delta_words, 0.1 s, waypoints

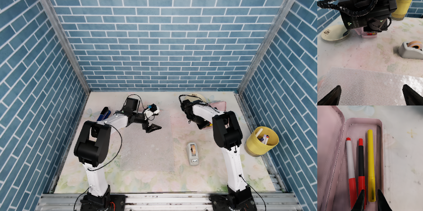R 309 852 563, 68 71 17, 26 -2 -97, 18. L -2 764 522, 88 44 15, 18 -2 -98, 93. Camera 887, 0 77 64, 100 0 0

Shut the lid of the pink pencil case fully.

R right 28 up 94 away 2 tipaway 12 tipleft 11 close 1 L right 84 down 27 away 18 ccw 1 open 1
